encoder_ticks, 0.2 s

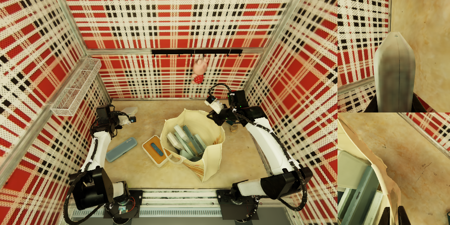R joints 13 81 88 -57 -20 -30, 346 -167 293, 51 47 -72, 74 -67 8, 9. L joints 12 75 60 -21 13 93, 398 348 226, 81 -7 -59, -59 -6 -81, 29. Camera -118 57 886, 63 0 -77, 0 -100 -1
2195,2974,3053,1401,1820,1708,9,2188,2906,2734,1811,2200,3111,29

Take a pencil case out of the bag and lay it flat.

2195,2974,3053,1401,1820,1708,0,2208,2963,2700,1910,2154,3106,0
